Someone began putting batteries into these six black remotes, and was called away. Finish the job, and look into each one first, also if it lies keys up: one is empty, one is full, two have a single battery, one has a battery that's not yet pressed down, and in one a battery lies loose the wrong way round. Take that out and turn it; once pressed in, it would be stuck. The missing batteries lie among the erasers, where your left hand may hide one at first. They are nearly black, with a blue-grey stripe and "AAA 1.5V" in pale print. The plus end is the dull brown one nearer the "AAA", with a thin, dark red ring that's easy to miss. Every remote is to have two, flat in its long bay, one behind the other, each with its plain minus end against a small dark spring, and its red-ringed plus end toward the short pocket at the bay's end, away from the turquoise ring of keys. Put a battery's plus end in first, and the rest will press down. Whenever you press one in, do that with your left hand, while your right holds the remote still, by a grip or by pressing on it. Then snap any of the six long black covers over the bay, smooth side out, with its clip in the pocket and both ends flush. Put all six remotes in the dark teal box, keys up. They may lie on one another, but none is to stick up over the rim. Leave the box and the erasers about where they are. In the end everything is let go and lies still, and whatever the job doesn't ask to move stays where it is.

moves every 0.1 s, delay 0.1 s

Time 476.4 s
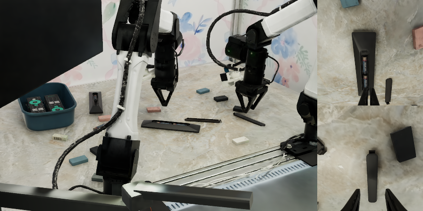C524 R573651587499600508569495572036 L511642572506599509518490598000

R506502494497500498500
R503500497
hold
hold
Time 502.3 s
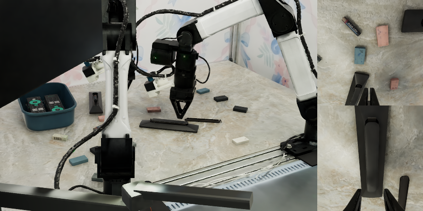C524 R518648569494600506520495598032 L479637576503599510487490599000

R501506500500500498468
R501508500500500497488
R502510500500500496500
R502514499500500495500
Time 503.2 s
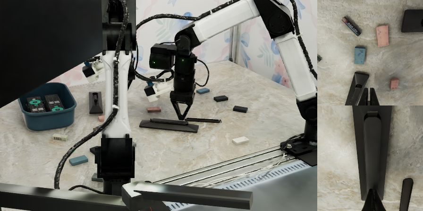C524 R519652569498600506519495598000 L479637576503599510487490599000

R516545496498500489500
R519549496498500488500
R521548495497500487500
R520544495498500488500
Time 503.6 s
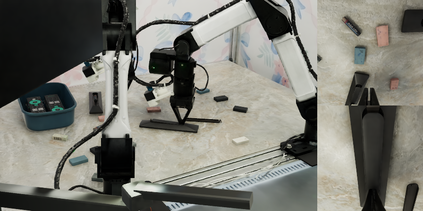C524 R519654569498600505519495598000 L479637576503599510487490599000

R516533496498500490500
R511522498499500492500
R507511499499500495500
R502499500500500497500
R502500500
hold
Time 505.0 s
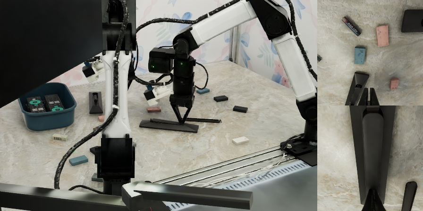C524 R519654569500600505519495598000 L479637576503599510487490599000

R501502501
hold
hold
R498488501501500503500 L485496499500496500500
R495476502502500507500 L471493497500492500500
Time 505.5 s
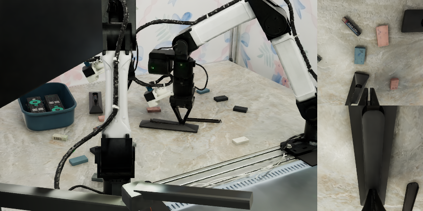C524 R520654569501600505519495598000 L479637576503599510487490599000

R495476502502500507500 L458490495500489500500
R495477502502500506500 L455486495500488500500
R496480501502500506500 L465486496501490500500
R488484503502500504500 L482490497500495500500
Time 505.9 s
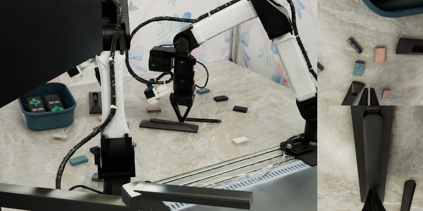C524 R519652569499600505519495598000 L466634576502599511474490596000

R480485505501500504500 L496496497
R466486508501500503500 L501497498
R460494509 L502497500
R475502504 L502497501
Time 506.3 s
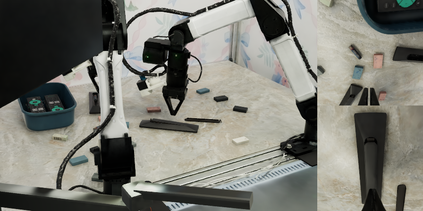C524 R508647571493600507520495598000 L462634575502599511471490595000

R480506503499500496500 L503497501
R481505502499500496500 L502498501
R481502502
R492502500
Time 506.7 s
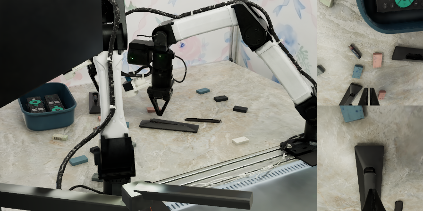C524 R499650574494600507520495598000 L462633575501599511471490595000

R506506497499500496500
R506509497499500496500
R504514497499500496500
R504517497499500495500
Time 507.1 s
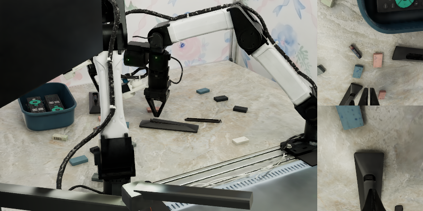C524 R500651573497600506520495598000 L462632575501599511471490595000

R508528496499500494500
R511536495499500493500
R511537495498500493500
R516546494498500490500
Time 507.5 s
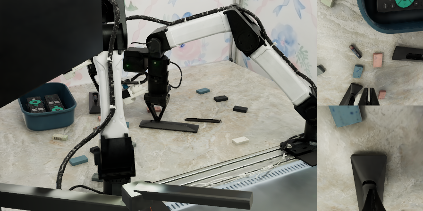C524 R501655573500600505520495598000 L462632575501599511471490595000

R522560493497500487500
R522561493497500487500
R522560493497500487500
R520558493497500487500
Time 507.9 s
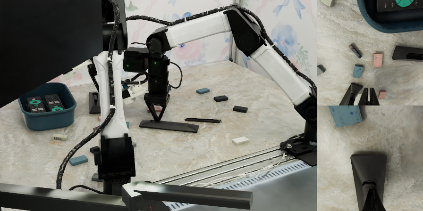C524 R501655573499600505520495598000 L463632575501599511471490595000

R516546494498500490500
R513537495498500491500
R512531495498500492500
R512531495498500492500
R510525496499500493500
R508520496499500494500
R507516496499500495500
R505513497499500496500
R505511497499500496500
R504508497499500497500
R503506497
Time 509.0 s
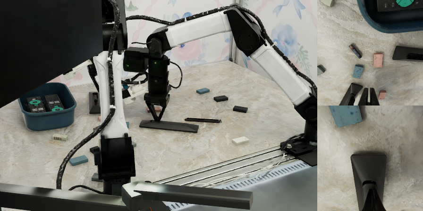C524 R501655573499600506520495598000 L463633575502599511471490595000

R502503498500500498500
R502502498
R502502498
R502502498
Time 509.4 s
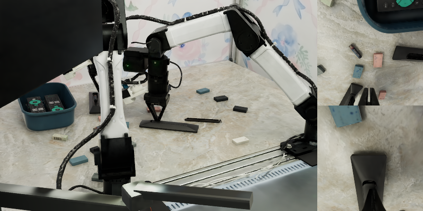C524 R501655573500600505520495598000 L463633575502599511471490595000

R502502498
R502502498
R502502498
R501502498
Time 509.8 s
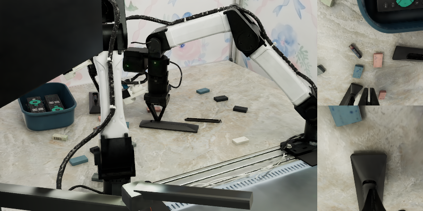C524 R501655573500600506520494598000 L463633575502599511471490595000

R501502498
R501502499
R501502499
R501502499
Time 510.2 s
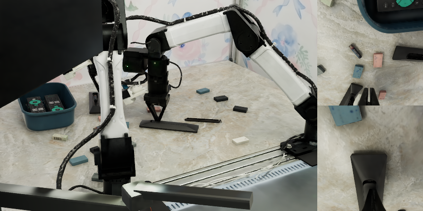C524 R501655573501600506520494598000 L463633575502599511471490595000

R501502499
R501502499
R501502499
R501502499
hold
R501489500 L503499499504501500500
R500475500 L506498499507502500500
R506471499500500502500 L510496497510504499500
R509468499501500505500 L512488499514505499500
R522472496502500509500 L512482502517505500514
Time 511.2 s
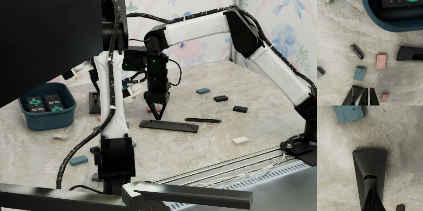C524 R503653572504600505519494598000 L464636573502599513472488595000

R525467496503500515500 L511482503518505500507
R525466496504500521514 L511485504517505500508
R518468498505500526511 L511487504517506499500
R515479499505500527536 L511487504517506499511
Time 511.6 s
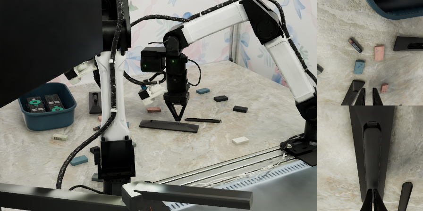C524 R518651569504600506519494598007 L468634572503597525476477594008

R514488499504500527527 L512486504517506499508
R505497500504499526539 L512485505518506500512
R498502501503499525525 L512485505518506500508
R486502505503499522513 L512486505518506500512
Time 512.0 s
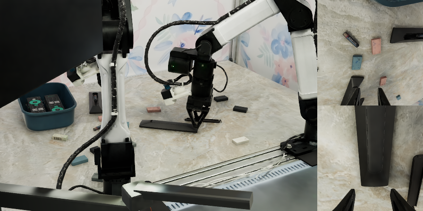C524 R532654565492599508520494598056 L471633571505593536480466592023

R481501507503499519500 L512485505518506500508
R477496509503499517500 L512485505518506500512
R479494509503500515500 L512484505518506500508
R482494508502500512500 L512484506519506500512
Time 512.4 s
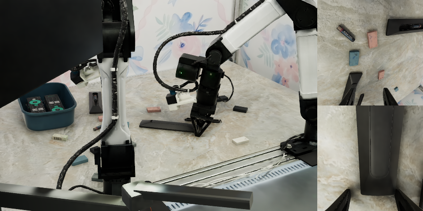C524 R532658565482598508520495598062 L475632570507588548484454587040

R486494508502500510500 L512483506519506500508
R488494507502500509500 L512483506519506500511
R490494507502500507500 L512483506519506499507
R491494507502500507500 L508484506516505500500
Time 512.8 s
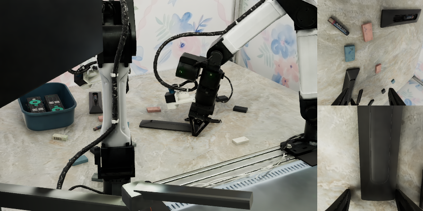C524 R530658565480597509520495598062 L477631569510582556487445582052

R491494507502500507500 L508484506515505500508
R491494507502500507500 L509483506515505500508
R492494506501500506500 L509484504514505500505
R493494506501500505500 L509484504515505500508
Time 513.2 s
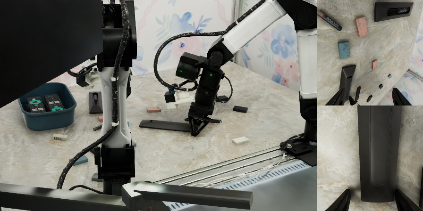C524 R530658565478597509520495598062 L480631569512577563489438578062

R495494505501500504500 L509483504516505500508
R496494503501500503500 L509485504515505500500
R498494501 L507484505513504500500
R498495501 L504484506510503501500
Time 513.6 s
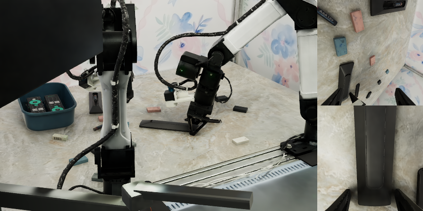C524 R529658566475596510520495598062 L482630569514572568490432573069

R499495500 L503485505509502501500
R499495500 L502487503507502501500
R499497500 L502488503507502501500
L501490502506502501500
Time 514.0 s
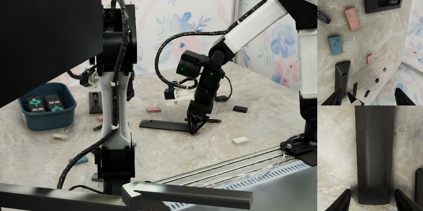C524 R528657566474596510520495598062 L482629570515569571491429570069

L501494501504501500500
hold
hold
hold
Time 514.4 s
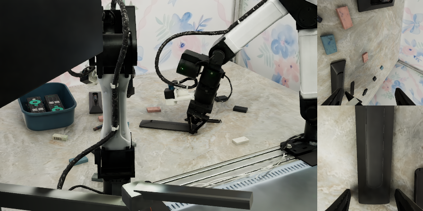C524 R528657566473596510520495598062 L483626570515565574492426567069

hold
hold
R500500500500500500470 L502500499503501500508
R501500501500500499470 L505498498507502500508
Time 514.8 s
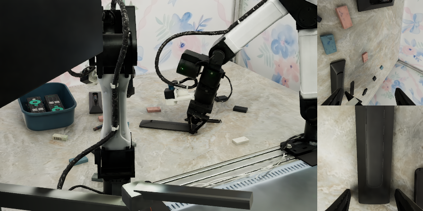C524 R528657566474596510520495598055 L483627570516565574492426567071

R498488501499501504484 L508497498510503500511
R495477502498502508491 L511492501512504500507
R493472502493505512491 L512489504514505500500
R490471502488507517491 L512488505515505500500
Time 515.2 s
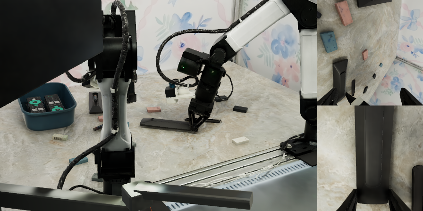C524 R529654567472595510521496598043 L485628568518560578494421561083

R490476500483508518490 L512488505515505500500
R491480498480508518490 L512487505515505499500
R488479495479508519490 L512486506515505499500
R485476494479507521490 L512485505516505499500
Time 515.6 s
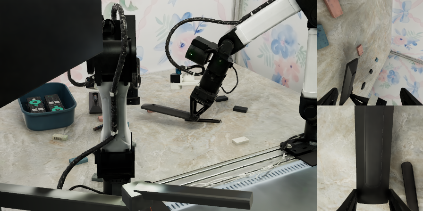C524 R529648569460592500530512595043 L488627567522550584496415552083

R483473494479507522490 L513485505516505500500
R483472494479507522490 L513484505516504500500
R482471495478507522490 L512483506516504500500
R482470495478507523490 L511483506516504500500
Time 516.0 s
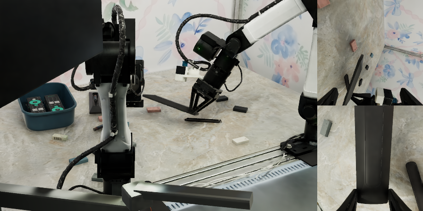C524 R529643570447584488536535586043 L492627567526540588498409542083

R482469495478507523490 L510484506515504499500
R483468495479506523490 L510487506515504499500
R482466496479506523490 L511489506514504499500
R482465497479506523490 L511491506513504500500
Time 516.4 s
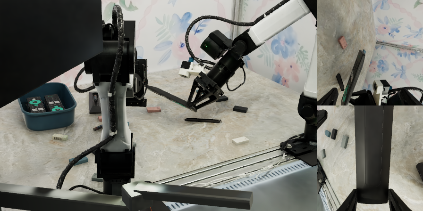C524 R527639570434572479539557572043 L494624568529529591499405530083

R482464498479506523490 L511489506513504500500
R482463498479506523490 L510488506513504500500
R483462499480506523490 L509489506513504499500
R483460499480506523490 L509489506512504499500
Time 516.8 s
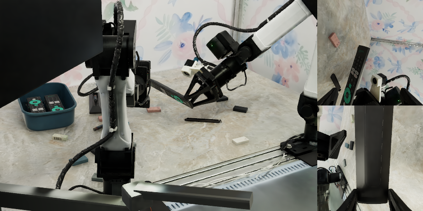C524 R525636570423557472537576553043 L497624569532520593499402521083

R484459500481507523490 L509489506512504500500
R485458501482507523490 L510489505513504500500
R486459502484506523490 L510490505513504500500
R486460503485506522490 L510491505512504500500
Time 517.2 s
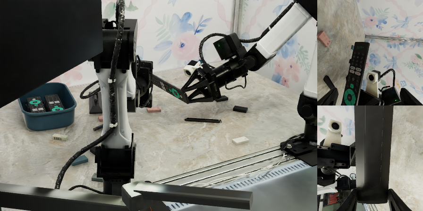C524 R523631570413541471532589532043 L499623570536511593499401512083

R486463504485506521490 L512489509512503499500
R488465503485507520490 L514487511512503499500
R489464501485507521490 L513489515509502500500
R489462503485509521490 L510486519507500500500
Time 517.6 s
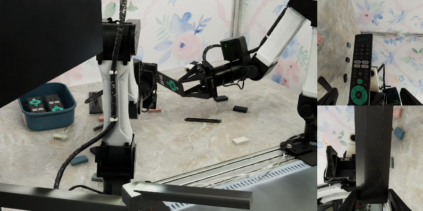C524 R521626571407525474523597511043 L503624572540505592499400505083

R491465502491506518490 L505484517507499500500
R494470502497504515490 L502489512505499500500
R498475501502502513490 L499496507503498500500
R499482500503501510490 L499497506
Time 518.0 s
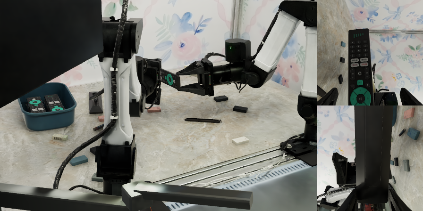C524 R519622572403512477513599497043 L506621575541500591499400501083

R499487499504500508490 L502497514
R499490498504500506490 L505497520
R500491498504500506490 L506497523
R500492499503500505490 L504497517
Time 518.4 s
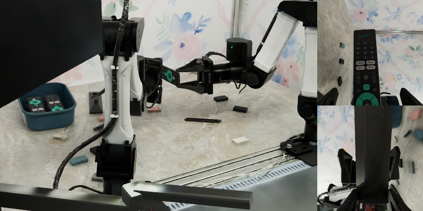C524 R519620572403509478510599497043 L507621578541500591499400500083

R500493500503500504490 L502498514
R500495500502500503490 L502500512
R500497500 L503500513
L503501513
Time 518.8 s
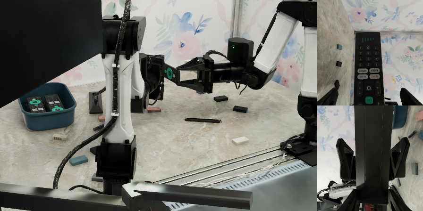C524 R519618572403505478506600500043 L508620582541498591499400499083

L502502511
L502504511
L503505511
L503505509
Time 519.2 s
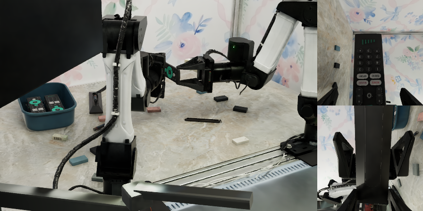C524 R519617572403505478505600500043 L509619584540497591499400497083

L501505507
L500505505
L499505505
L499505505
L500505505
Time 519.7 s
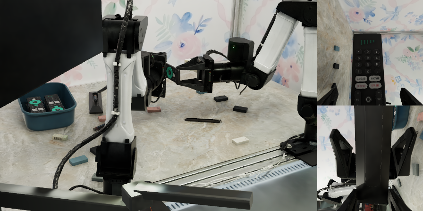C524 R519617572403505478505600500043 L509619585540497591499400497083

L500505504
L500504502
L500502500
hold
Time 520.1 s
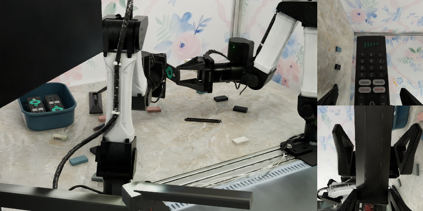C524 R519618572403505478505600500043 L509621586540499592499400499083

hold
hold
hold
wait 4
L500499500500500500460
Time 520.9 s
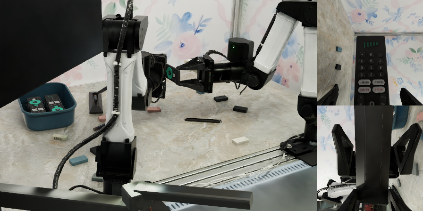C524 R519618572403505478505600500043 L509621586540499592500400499083

L500499500500500500460
L500499500500500500465
R500498500 L500500500500500500485
R500498500 L500500500500500500486
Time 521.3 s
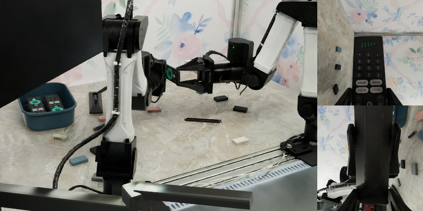C524 R519618572403506478506600499043 L509621586540499592499400499044

R500498500 L500500500500500500486
R500498500 L500500500500500500486
R500498500
R500498500
R500498500500500500523
R500498500500500500523
R500498500500500500516
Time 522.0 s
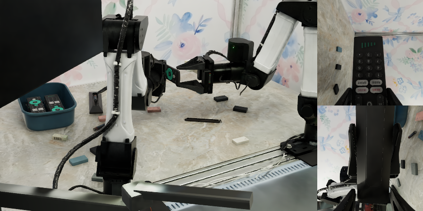C524 R519618572403506478506600500056 L509621586540500592500400500044

L500496500
L500495500
L500495500
R514499504 L489495495501500503490
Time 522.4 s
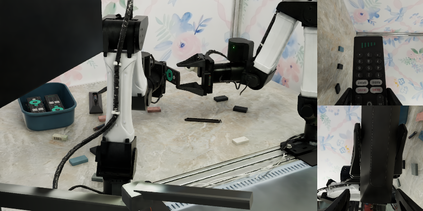C524 R519618572403505478505600501064 L509622586540501592500400501044

R529501507 L478496490499500506490
R527504506 L481497490499501506490
R532505506 L474497492497501510490
R535505504498497498500 L473501494494502514490
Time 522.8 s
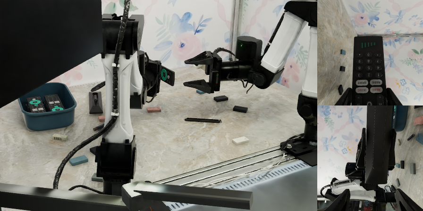C524 R525617574402505480504600501064 L504621585538503592504400501044

R536506504498498498500 L474504495493502514490
R523504501498497499500 L469503497492502517490
R510506495498496498500 L467503500491503520490
R504507495497496498500 L461504501489503523490
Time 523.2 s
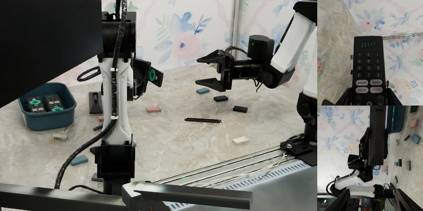C524 R534616576402504480504600502064 L493622584536516592521403509044

R504507497497497498500 L458504501489503524490
R504507498497498498500 L460507499487504524490
R503507499497499497500 L461510498486504524490
R503507500497499497500 L460509497486504524490
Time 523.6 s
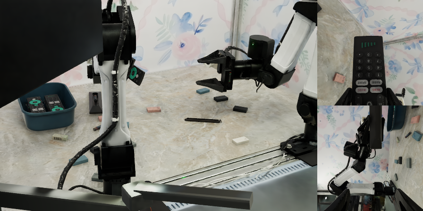C524 R534616575402504479504600502064 L479622586530530591541410516044

R502506500497500498500 L460509498486504524490
R501505500498500498500 L459510498486504524490
R500504500 L458515499485503524490
R499502501 L456519498484502524490
